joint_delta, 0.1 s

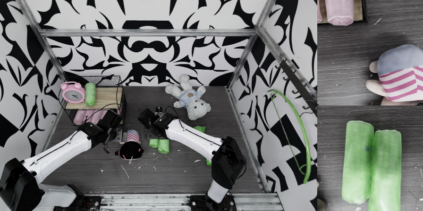R joints 49 98 82 -58 20 46, 294 -60 142, 44 -1 -90, -1 -100 1, 86. L joints -34 79 59 -42 -15 -28, 295 152 135, 51 -5 -86, -7 -100 2, 86. Camera -127 -44 899, 62 -2 -79, -1 -100 2

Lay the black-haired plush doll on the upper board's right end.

R462423436514497453501 L445540530468462417501
